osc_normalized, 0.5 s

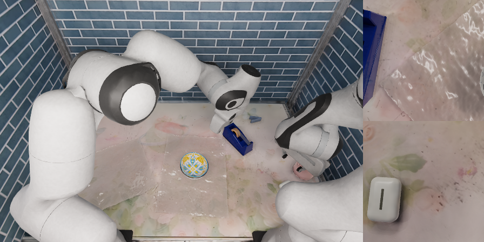R 300 -408 102, -11 7 -99, 86 51 -6, 62. L 428 -136 180, 1 15 -99, -72 69 10, 76. Camera -142 41 863, 65 0 -76, 1 -100 0

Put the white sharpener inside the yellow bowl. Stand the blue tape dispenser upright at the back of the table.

[0.000, 0.000, 0.000, 0.000, 0.000, 0.000, -0.58, 0.042, -0.054, 0.050, -0.044, -0.018, -0.039, -1.00]
